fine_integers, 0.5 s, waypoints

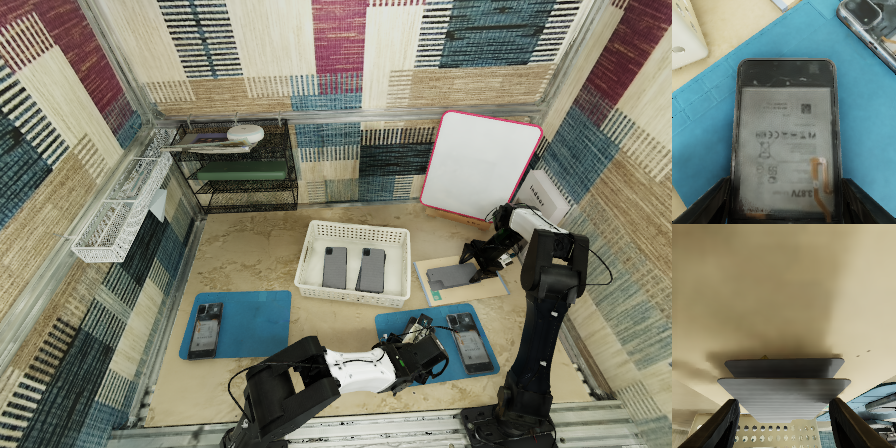R 393 -378 33, -4 44 -90, -100 -6 1, 68. L 180 -126 31, 45 -37 -81, -65 -76 -1, 76. Camera -72 88 879, 65 -7 -76, -14 -99 -2
39337,-37771,3266,-20322,19277,4836,6844,18005,-12583,3083,26361,-9817,8483,7640

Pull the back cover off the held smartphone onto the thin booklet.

39316,-37774,3572,-20349,19268,4743,6368,18005,-12583,3083,26361,-9817,8483,5966
